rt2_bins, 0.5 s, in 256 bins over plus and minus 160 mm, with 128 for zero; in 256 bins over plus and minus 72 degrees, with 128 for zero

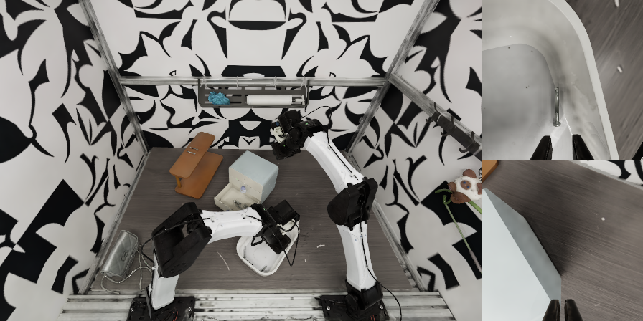R 499 -101 212, 44 17 -88, 37 -93 1, 3. L 188 -88 56, 4 -40 -92, -81 -56 21, 15. Camera -120 75 820, 69 -2 -72, -1 -100 2

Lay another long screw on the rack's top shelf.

0 128 128 128 128 128 128 246 127 128 108 128 128 128 212
